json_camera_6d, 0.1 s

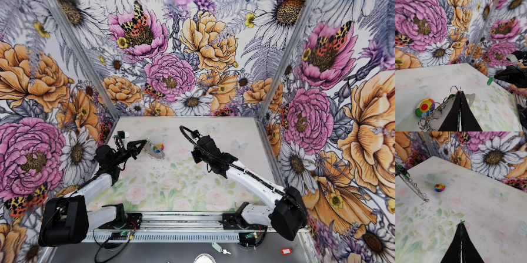R -10 87 788, -42 -16 89, 85 -42 32, 1. L -279 54 793, 72 -53 45, 64 28 -71, 2. Camera 875, 0 -65 -76
{"right": {"position": [-0.010, 0.087, 0.788], "rotation": [-0.323, -0.892, -0.317, 0.847, -0.422, 0.324], "gripper": 0.001}, "left": {"position": [-0.279, 0.054, 0.793], "rotation": [-0.250, -0.803, -0.541, 0.645, 0.279, -0.712], "gripper": 0.002}}

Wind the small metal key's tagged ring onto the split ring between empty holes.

{"right": {"position": [-0.026, 0.078, 0.780], "rotation": [-0.309, -0.871, -0.382, 0.813, -0.450, 0.369], "gripper": 0.000}, "left": {"position": [-0.252, 0.065, 0.793], "rotation": [-0.250, -0.807, -0.536, 0.651, 0.269, -0.710], "gripper": 0.000}}
